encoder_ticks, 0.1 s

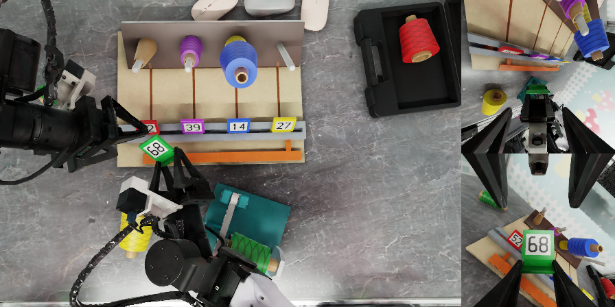R joints 63 112 57 33 46 -20, 322 79 130, 93 27 -25, 37 -73 57, 43. L joints -10 108 100 -78 39 -30, 348 143 194, -2 -62 -78, 35 -74 58, 74. Camera 278 -4 719, 10 -3 -99, 0 -100 3
2770,3321,2696,2428,2570,1822,43,1939,3272,3190,1164,2490,1710,74

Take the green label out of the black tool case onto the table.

2770,3322,2695,2425,2569,1826,0,1935,3274,3184,1181,2483,1700,74
